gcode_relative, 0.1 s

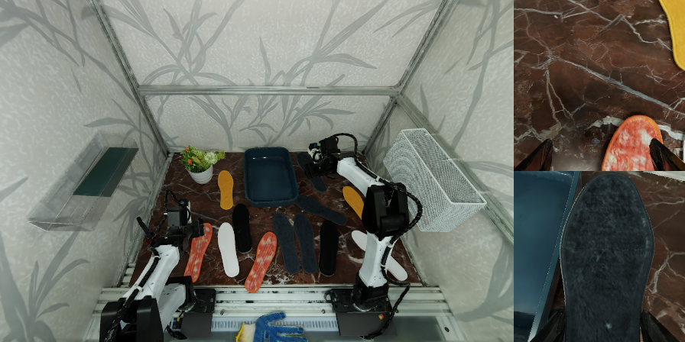R 502 -201 124, 49 18 -85, 30 -95 -3, 63. L 261 332 76, 63 11 -77, 14 -99 -3, 80. Camera -119 57 878, 64 0 -77, 0 -100 0

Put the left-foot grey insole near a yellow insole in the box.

T1 G91 G1 X1.4 Y14.1 Z4.6 A0.5 B-0.3 C-1.3 S45.7
T2 G91 G1 X-4.5 Y-1.3 Z-0.6 A-0.1 B1.3 C-0.8 S80.2
